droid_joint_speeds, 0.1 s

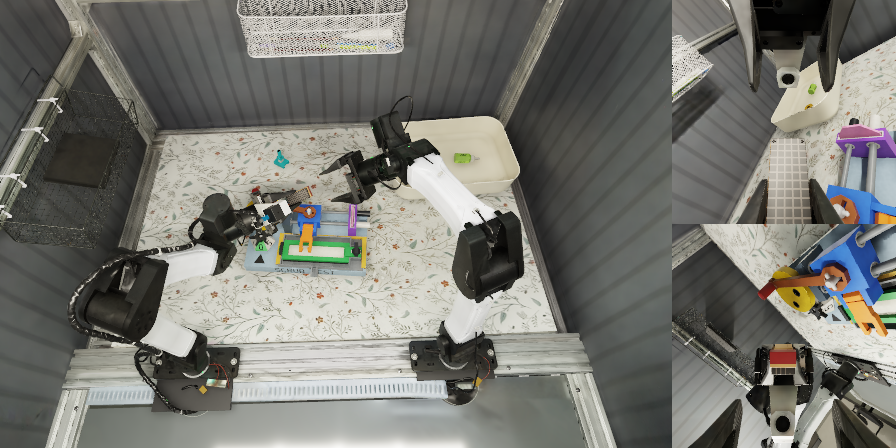R joints 21 99 87 -43 -50 82, 342 -31 237, 6 85 -52, -67 -36 -66, 64. L joints -21 87 32 53 39 42, 336 60 199, 49 -87 -4, -67 -35 -65, 25. Camera -182 -48 959, 50 1 -86, -3 -100 -3

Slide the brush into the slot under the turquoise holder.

[0.10, 0.10, -0.06, 0.26, 0.03, 0.09, 0.31, 0.00, 0.00, 0.00, 0.00, 0.00, 0.00, 1.00]
